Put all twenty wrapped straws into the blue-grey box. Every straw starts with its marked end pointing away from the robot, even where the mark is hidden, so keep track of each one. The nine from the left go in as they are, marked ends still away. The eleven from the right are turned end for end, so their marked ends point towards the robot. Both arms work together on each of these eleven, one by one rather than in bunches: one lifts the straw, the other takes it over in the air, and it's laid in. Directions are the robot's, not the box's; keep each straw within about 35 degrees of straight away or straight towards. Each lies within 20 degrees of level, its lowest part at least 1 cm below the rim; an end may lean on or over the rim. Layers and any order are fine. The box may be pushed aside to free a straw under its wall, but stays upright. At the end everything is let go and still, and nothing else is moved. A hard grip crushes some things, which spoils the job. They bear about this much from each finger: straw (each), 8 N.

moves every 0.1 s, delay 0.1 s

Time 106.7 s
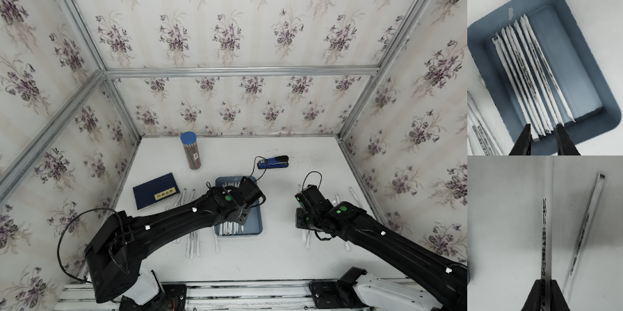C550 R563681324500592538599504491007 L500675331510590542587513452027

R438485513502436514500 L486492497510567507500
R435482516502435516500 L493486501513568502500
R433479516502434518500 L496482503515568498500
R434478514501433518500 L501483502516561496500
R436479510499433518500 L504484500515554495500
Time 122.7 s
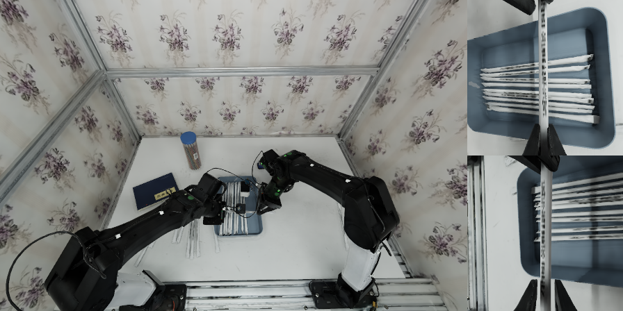C550 R523678330456585471504534594016 L493679333543586527495533406006

R535484502501505499500
R549483498503516499500 L501500500500498500500
R560485491506526499500 L502501500499496500500
R572492487508539496500 L508501501496483500500
R577497492511548495500 L512501502494471500500
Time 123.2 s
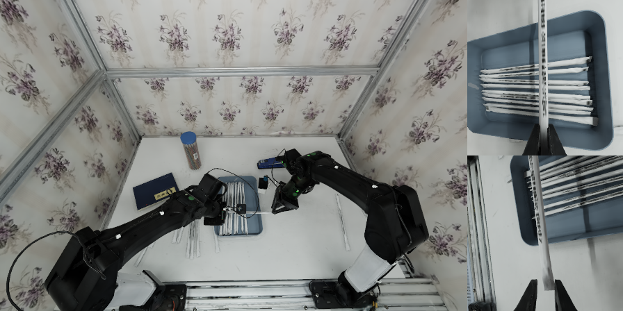C550 R537675330452585477516534593016 L494679332544586527496532405006

R581510496512554493500 L518500505492457499500
R583520498511557491500 L520496511492445497500
R584528499509558489500 L520496514492437496500
R585531500508558488500 L517499513492433495500
R588531500508558486500 L514502512493431493500
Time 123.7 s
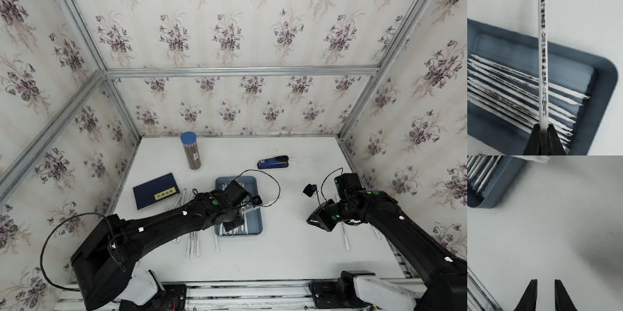C550 R572680322461589522578520559016 L505681330529590533541520411006

R590531498506558485500 L512503510494431492500
R583529498505553486500 L512504509495431491500
R575527498504548486500 L512503509497432491500
R555519501504534489500 L508503508499440492500
R539511504504523491500 L503502506501448494500
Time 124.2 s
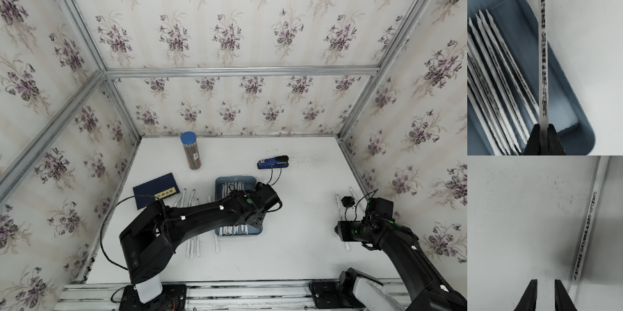C550 R601693317495592538600506497016 L517684331510592538593505463006

R524504506504514493500 L494500505502463498500
R515501504503509495500 L491498505503475500500
R510501502502506496500 L488497505503485502500
R508501500501505497500 L490497506503491503500
R507502500501505497500 L492496506503495504500
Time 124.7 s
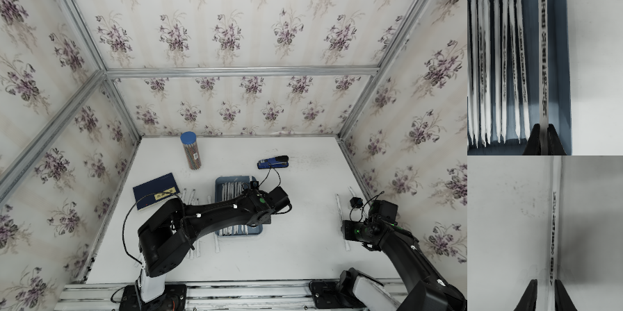C550 R607694318504592540599502485016 L519686330502592539600498499006

R507501499501504497500 L492496506504496505500
R505501499501504497500 L493497506503498504500
R504500500501502498500 L494499504502499503500
R502499501 L497500502
hold
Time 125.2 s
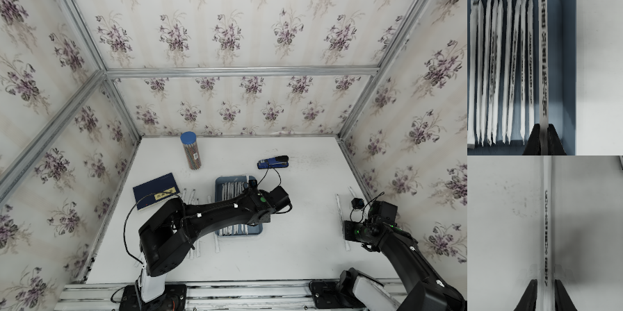C550 R609695318508591540598500481016 L518685332498591542600501502006

hold
hold
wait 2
R500504499500499500508 L498514500
R500507498500499500508 L495529499
R500510498 L493538499
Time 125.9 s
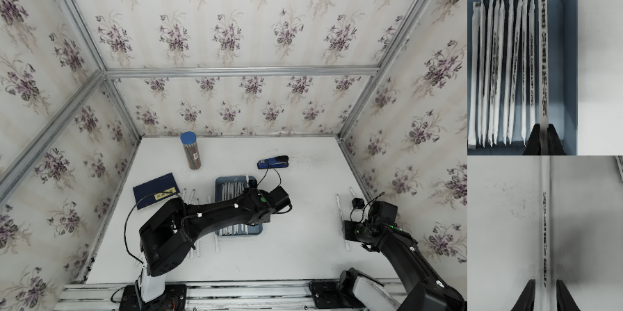C550 R609695318509591541598499481020 L518685332497591542600502502006

R500512499 L491541498
R501511501 L497528501
R501509502 L500516503
R501505503 L501508503
R500503503 L499506502
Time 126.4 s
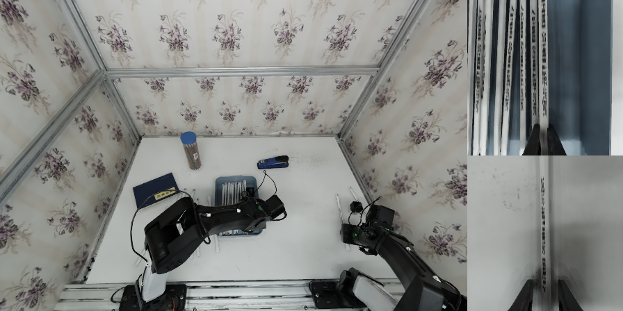C550 R609699317509591540598499480023 L515696331496591541600503502006

R500502502 L496507500
R499502501 L495506500
R499502501 L494507499
R499502500 L494507499
R499502500 L495505499
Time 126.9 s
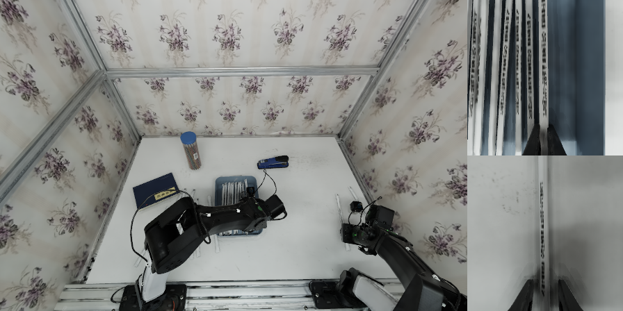C550 R610700318510591541598499480023 L516697332498590543600501502006

R499502500 L498502500
R498502500
R498502499
R498502498
R498502498
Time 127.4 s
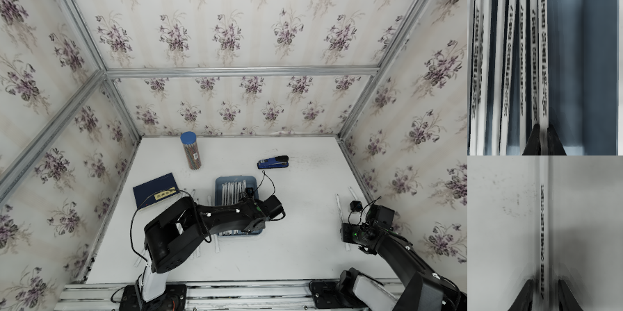C550 R610700318509590542598498481023 L515698332497591542600502502006

R498502498
R498502498
R498502498
R499501498 L500500499500499500511
R500501499 L500500499500499500511
R500500499499500501484 L500500499500499500506
R500500499499500501484
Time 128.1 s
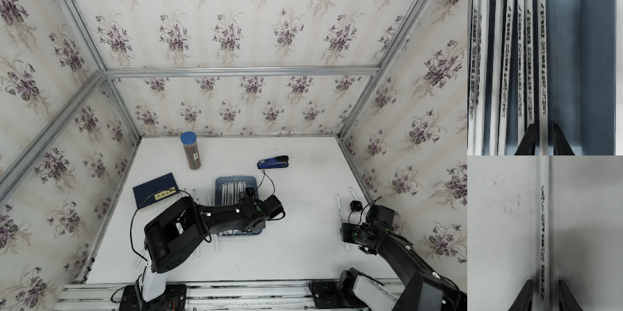C550 R610700318508590542598499482019 L515698332498591542600501502017

R501500498499501500493
R501500497
R501500497
R501500497
R501487497 L498486499500502501500
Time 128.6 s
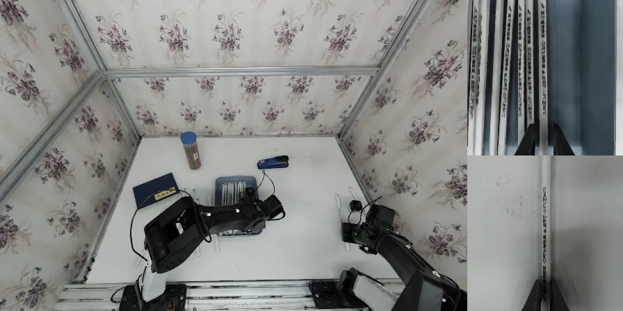C550 R609700319507590542598500482007 L515698332498591542600501502017

R500473498499500500500 L497471499500505502500
R489448502500494501500 L491445499500517504500
R479429507502487501500 L489418501502529503500
R452431510502473505500 L484412503504543504500
R428445506499461509500 L479421502505553506500
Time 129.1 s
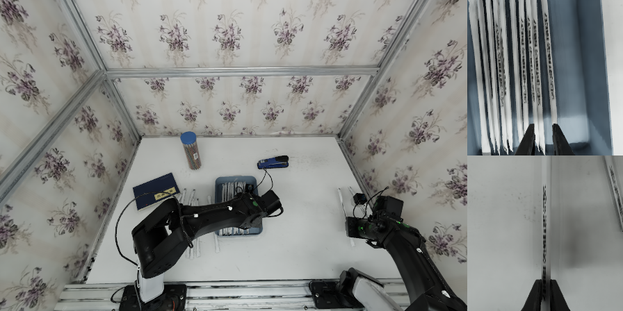C550 R607684320505590542599500489007 L511686331499591540599507487017

R408473502495452512500 L475453498506560510514
R401489502494448513500 L473481494506563513514
R400497505494446514500 L474496493508566512507
R401496511496446514500 L481493497511567508500
R401492516498446515500 L487488500514568502500
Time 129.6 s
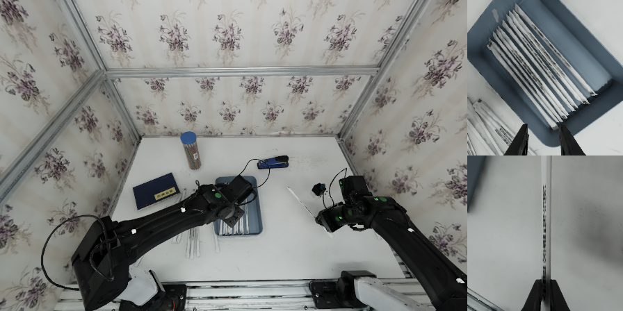C550 R573678322471593522585515550007 L495674330513592536569518430030

R399490518499446515500 L491486502517568498500
R400490517498447515500 L497490502516561496500
R402491514496447514500 L501494501515555495500
R420491507495456512500 L510492501513541494500
R438492500495464509500 L513490502512529493500
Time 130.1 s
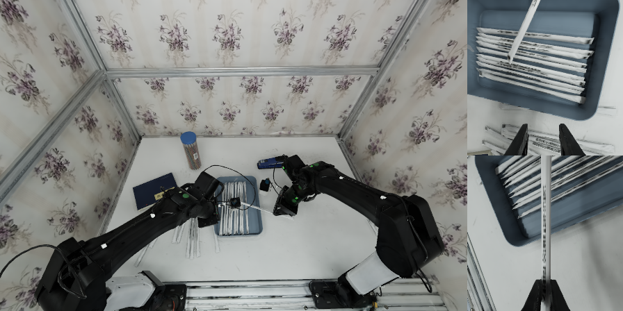C550 R535680331457589487532529590007 L485676330532591527512524404030

R465491492496477507500 L518489504510518493500
R481490490496486506500 L520491507509511493500
R491491490497492505500 L522497509507507493500
R492492493498495505500 L524503510506505493500
R491493495498497505500 L523506509505505494500
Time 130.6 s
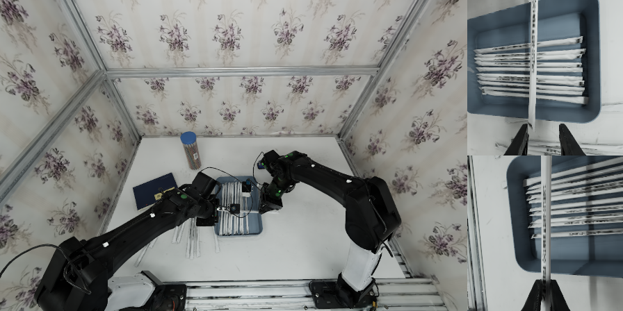C550 R525679331459587474509532594007 L486677330538589526497529404030

R491493497499498505500 L521503509505504494500
R490493497499498505500 L517496509505503494500
R491494498499498504500 L514493508505502494500
R493496498499499503500 L512492506504502494500
R496498498 L511492505504502495500
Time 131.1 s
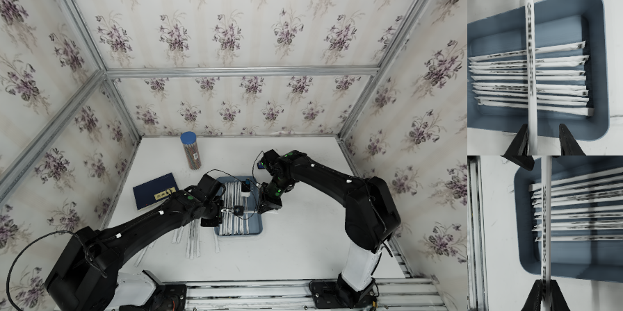C550 R524678331457586472506533594007 L490681331539589525495529405030

L511492505504502495500
L510492505503502495500
L509493504503502496500
L507495502502501497500
L505496501
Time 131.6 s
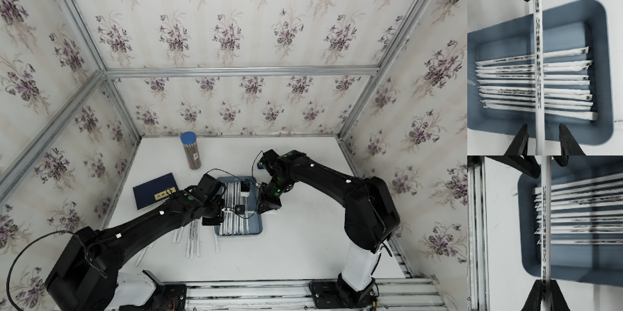C550 R523677330456585471505534594007 L492680332542587527495532405030

L503497501
L501498500
hold
hold
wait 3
L499499500500500500478
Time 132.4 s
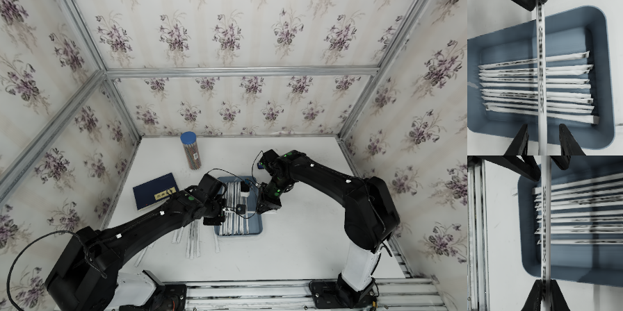C550 R523677330456585471505534594007 L493680333543586527495532406030

L499499500500500500478
L500499500500500500490
hold
hold
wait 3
R501501501501500500510
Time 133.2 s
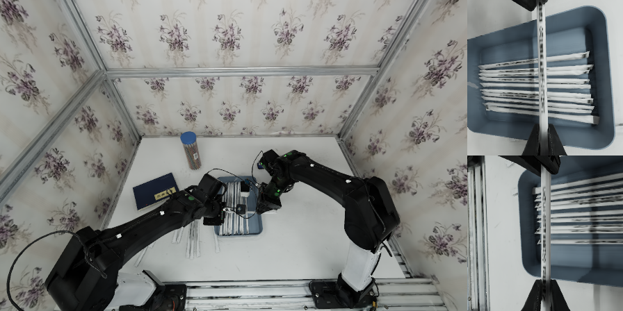C550 R523677330456585471505535594007 L493680333543586527495532406007

R501501501501500500510
R501501501501500500506
hold
hold
L500498501
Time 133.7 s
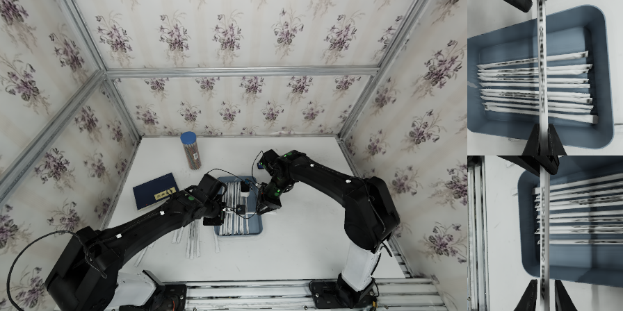C550 R523677330456585471505534594016 L493680332543586527495532405007

R507497501 L500498501
R513494501 L500498501
R524489502 L500498501
R534484503501501500500
R546483503503507500500 L502499501500498499500
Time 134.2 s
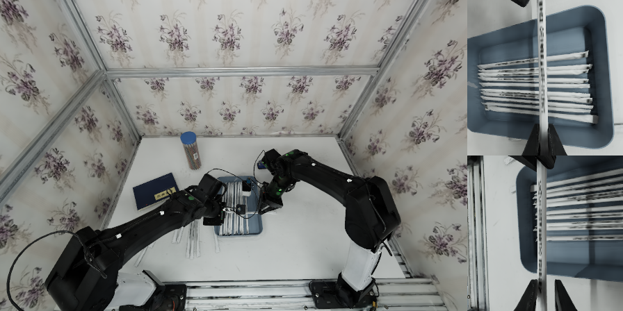C550 R526677331456585471506535594016 L493680332543586527495532405007

R553484501506511500500 L503499500499496499500
R567488500509519499500 L509500501497483499500
R576491503512525498500 L516500501495472500500
R585498507514531496500 L522501503492458499500
R588502511515533495500 L522506506489446499500
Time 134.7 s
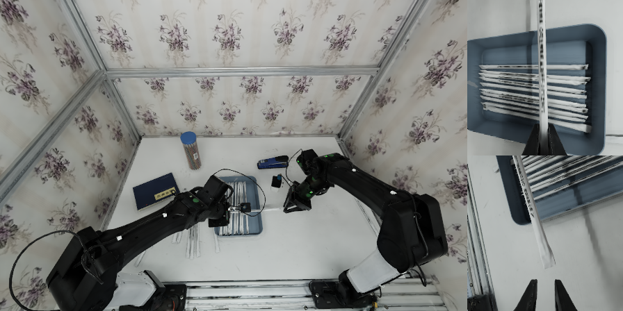C550 R551674331452587488530529591016 L498677331541586530508530405007

R590510512515534493500 L518514508487438498500
R591516512514534491500 L515518507487434497500
R592520512513534489500 L513519506489432495500
R593521513513533488500 L513518506491431495500
R595521514513533486500 L513517505493431494500
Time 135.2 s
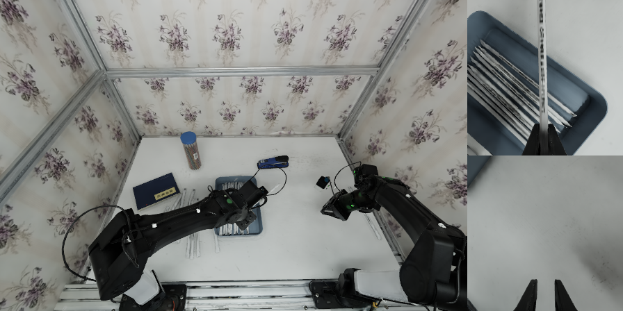C550 R589680331463590522574514566016 L512679330523590538567513427007

R597520514512532485500 L513518505495432493500
R595520515511531484500 L506518504497440495500
R593522514508531484500 L501518503498448497500
R579520512506527486500 L492516502500463501500
R567516511505523487500 L488514502501476504500
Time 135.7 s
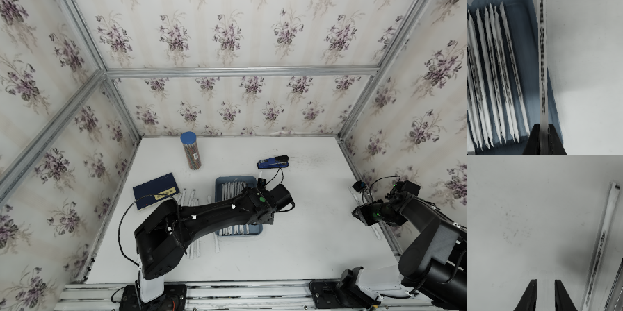C550 R621690332489592539595498532016 L523681330509591540598499482007

R546508509505516490500 L485513501501486506500
R531503507504511493500 L487512503501492507500
R519499506504506495500 L488512503502495507500
R512499504502504497500 L489512503502497508500
R508499502502503498500 L490511502502498507500
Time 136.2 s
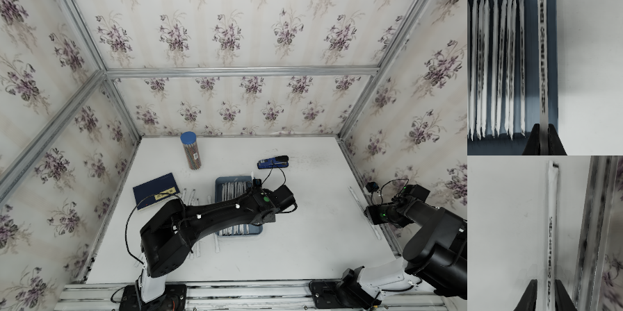C550 R637694334505591542599488512016 L522682330502591541600497502007

R507499501501502498500 L493508501501499505500
R507499501501502498500 L496504500
R506499501 L497502500
R506499501 L498502499
R504499500 L499502499
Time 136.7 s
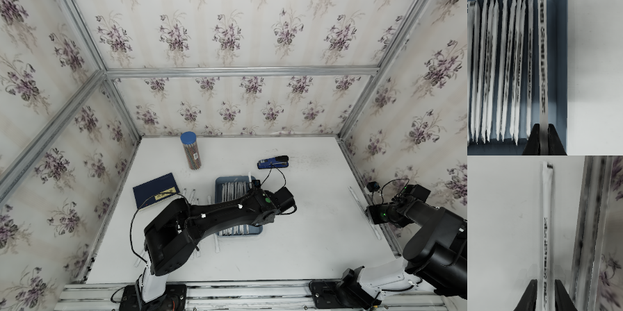C550 R638694335507590542599487511016 L521684331497590542600501503007

R502500500 L499502499
L499502498
L499502499
L499502499
hold
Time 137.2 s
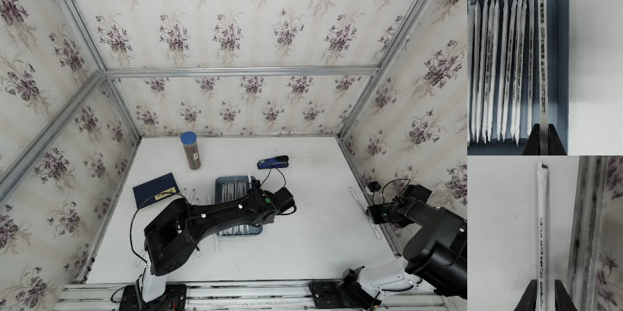C550 R639694335508590543599486510016 L520684331497591542600502503007

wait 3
R499503499 L498515499
R499506499 L495530499
R498509499 L494536500
R498511499 L499533503
R499510500 L506520505502501496500
